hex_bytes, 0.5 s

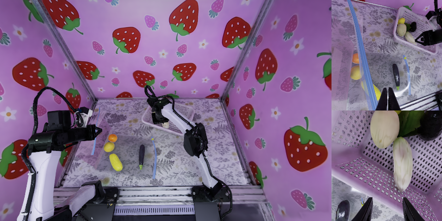R -38 757 520, -5 96 27, 98 -1 19, 44. L -328 581 345, 35 72 60, 93 -34 -13, 3. Camera 900, 0 78 63, 100 0 0

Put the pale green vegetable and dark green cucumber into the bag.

8AE9C78197F28537B682D800800800800800800FFF
